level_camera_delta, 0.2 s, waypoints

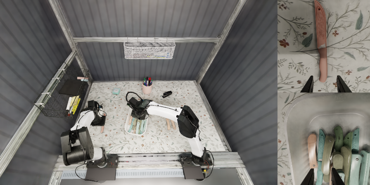R -19 792 421, -20 94 28, 94 26 -22, 25. L -289 817 368, 2 99 16, 100 -2 1, 35. Camera 880, 0 77 64, 100 0 0

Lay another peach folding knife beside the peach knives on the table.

R485481506506501507499 L500500500500500500501
